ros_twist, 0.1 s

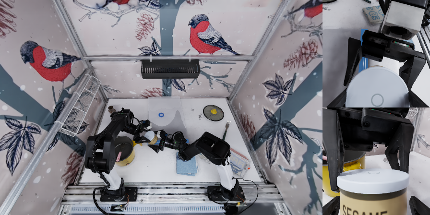R 288 123 111, 28 96 -2, 96 -28 -1, 90. L 291 141 147, -9 -82 -57, -99 2 13, 74. Camera -98 64 897, 64 0 -77, -1 -100 0

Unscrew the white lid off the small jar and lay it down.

right_twist: {linear: {x: 0.000, y: 0.000, z: 0.000}, angular: {x: 0.00, y: 0.00, z: 0.00}}
right_gripper: {position: 0.091}
left_twist: {linear: {x: -0.011, y: 0.007, z: 0.009}, angular: {x: 0.05, y: -0.10, z: -0.02}}
left_gripper: {position: 0.033}
